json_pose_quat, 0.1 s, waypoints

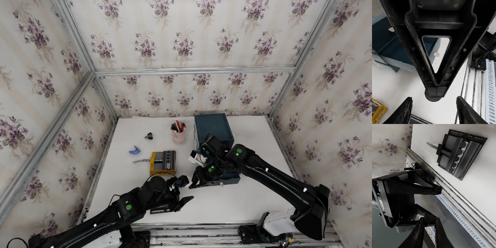R 145 3 242, -22 68 -70, 29 -64 -71, 13. L 137 27 211, 34 -81 -49, -93 -37 -2, 58. Camera -114 34 904, 66 -2 -75, -5 -100 -2
{"right": {"position": [0.145, 0.003, 0.242], "rotation": [0.386, -0.904, -0.180, 0.044], "gripper": 0.013}, "left": {"position": [0.137, 0.027, 0.211], "rotation": [0.275, 0.711, -0.488, 0.424], "gripper": 0.058}}

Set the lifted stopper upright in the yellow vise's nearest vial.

{"right": {"rotation": [0.385, -0.903, -0.183, 0.041], "gripper": 0.011}, "left": {"position": [0.137, 0.023, 0.232], "rotation": [0.290, 0.678, -0.483, 0.471]}}
